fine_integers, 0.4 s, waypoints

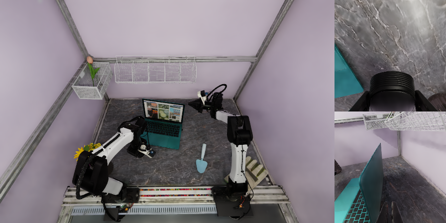R 529 -118 182, 21 98 -5, 97 -21 -13, 7. L 219 219 97, -2 1 -100, -89 46 2, 58. Camera -122 51 900, 63 -1 -78, -1 -100 0
52927,-11821,18237,-14507,-10293,-12412,734,21945,21938,9748,16224,-26811,-319,5833

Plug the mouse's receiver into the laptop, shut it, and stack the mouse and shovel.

49352,-4022,17610,-16017,-10208,-11322,0,21951,21948,9747,16227,-26815,-326,1839
